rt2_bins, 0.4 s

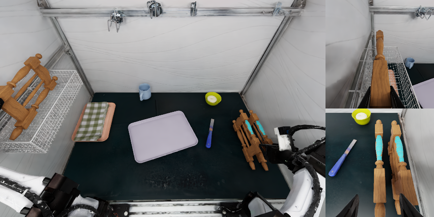R 221 -418 188, 76 1 -65, 1 -100 0, 58. L 226 534 489, 98 0 -21, 0 -100 1, 26. Camera -58 59 795, 64 -1 -77, -2 -100 0

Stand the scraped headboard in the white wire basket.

0 128 128 128 128 128 128 96 129 129 109 126 130 128 255
